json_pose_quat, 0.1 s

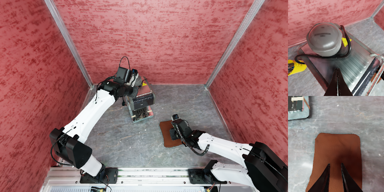R 256 -148 48, 55 14 -83, 26 -97 1, 22. L 409 117 288, 62 -28 -73, -41 -91 0, 0. Camera -53 59 798, 64 0 -77, 0 -100 1
{"right": {"position": [0.256, -0.148, 0.048], "rotation": [0.032, -0.947, -0.128, -0.292], "gripper": 0.022}, "left": {"position": [0.409, 0.117, 0.288], "rotation": [0.079, 0.909, -0.195, 0.359], "gripper": 0.000}}

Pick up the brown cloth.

{"right": {"position": [0.289, -0.106, 0.068], "rotation": [0.033, -0.925, -0.087, -0.368], "gripper": 0.033}}
